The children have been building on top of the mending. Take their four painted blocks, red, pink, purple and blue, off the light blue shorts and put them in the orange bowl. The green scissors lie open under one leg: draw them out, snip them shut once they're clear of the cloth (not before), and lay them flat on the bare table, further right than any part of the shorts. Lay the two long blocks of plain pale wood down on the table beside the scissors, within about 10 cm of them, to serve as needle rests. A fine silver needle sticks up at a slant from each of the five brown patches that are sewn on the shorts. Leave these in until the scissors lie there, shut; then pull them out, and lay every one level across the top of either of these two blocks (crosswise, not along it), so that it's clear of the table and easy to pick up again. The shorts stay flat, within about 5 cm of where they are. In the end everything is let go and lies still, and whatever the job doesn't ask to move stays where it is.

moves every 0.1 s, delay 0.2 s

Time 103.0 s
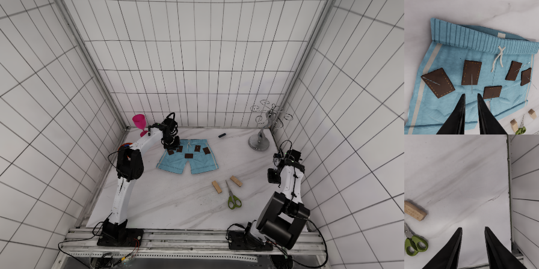C548 R594694345510595529599495485038 L457708408525595518595473512018

L505514502501500500495
L504511501501500500495
L503509500501500500493
L502506500500499501495
L502506499
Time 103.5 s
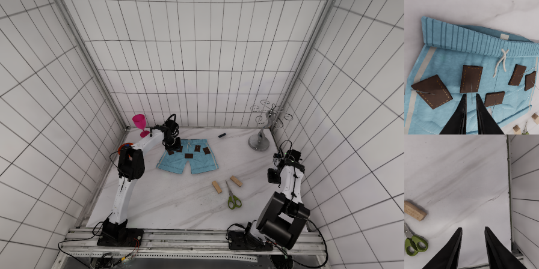C548 R594694345510595529599495485038 L458712410526595519595472511012

L502505498
L501503499
hold
L499502500501500500492
L499502500501500500492
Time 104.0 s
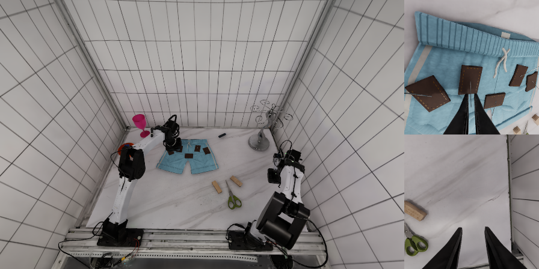C548 R594694345510595529599495485038 L459713409526595519595472512008

hold
hold
hold
L500497494
L499494489
L499489484
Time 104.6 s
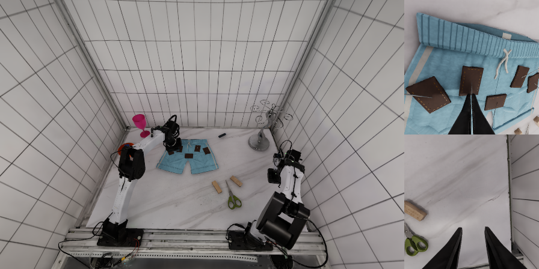C548 R594694345510595529599495485038 L459714410525595520595473512000

L499484481
L499470481
L499457483
L510457481500503500500
L521457479505506500500
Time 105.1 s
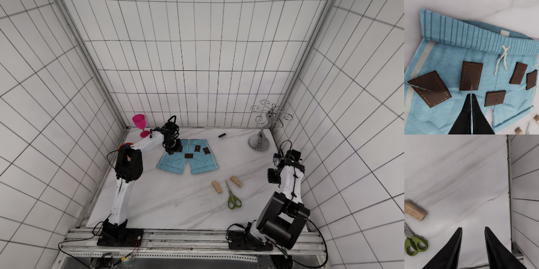C548 R594694345510595529599495485038 L458712407525595521595472512000

L532465475508509500500
L537473474510510500500
L537480479512510499500
L535482483513509498500
L535481487514508498500
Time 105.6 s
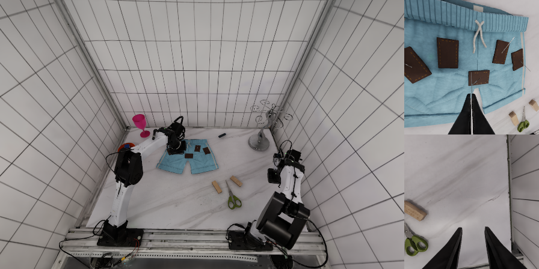C548 R594694345510595529599495485038 L469706396525595519597474501000

L537477489516509497500
L539475488516509497500
L538476487516509497500
L538476488516509497500
L537477488516509497500
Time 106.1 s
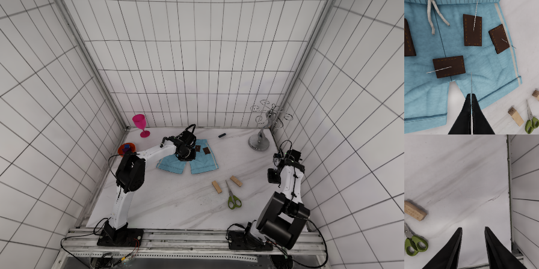C548 R594694345510595529599495485038 L484708386527593525596476486000

L538476488516510497500
L538476487516510497500
L538475487516510497500
L538476487515510497500
L538477487515510497500
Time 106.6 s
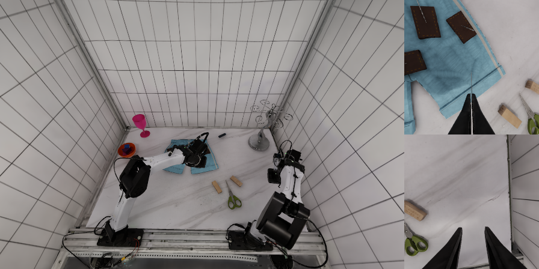C548 R594694345510595529599495485038 L500708377531590532593479470000

L538480487514510497500
L539482487514510498500
L540485487514510498500
L542488488514509498500
L542490488514509498500
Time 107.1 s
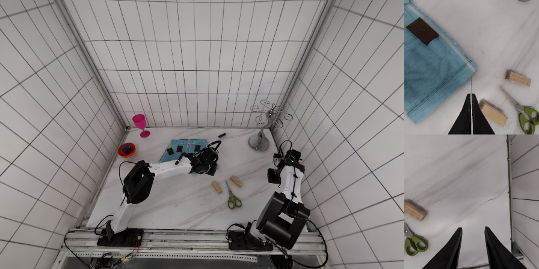C548 R594694345510595529599495485038 L516705367537584539587483453000

L542490488513509498500
L542489488513510498500
L542488488514510498500
L542488487514510498500
L542491486514510498500
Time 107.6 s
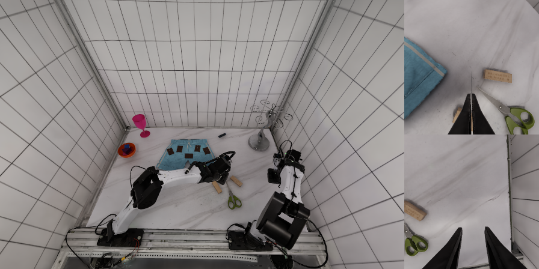C548 R594694345510595529599495485038 L530706358542580542580489441000

L540492488513509498500
L529492494510507498500
L523496499509505498500
L518499502508504498500
L518501502508503498500
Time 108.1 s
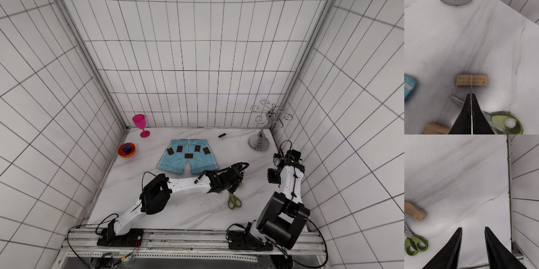C548 R594694345510595529599495485038 L544708350548576545572496430000

L515500502507503498500
L513498501505502497500
L511495503505502496500
L509495506504501496500
L507499506504500497500
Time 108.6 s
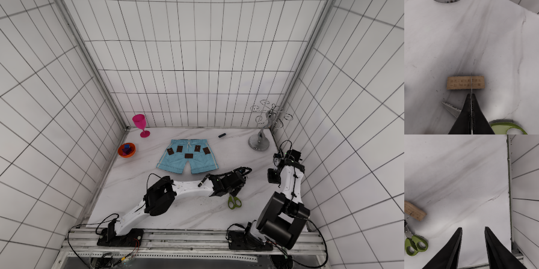C548 R594694345510595529599495485038 L547712349548575546569500428000

L505504505503500498500
L504506505503500498500
L503504504
L502502504
L502500504
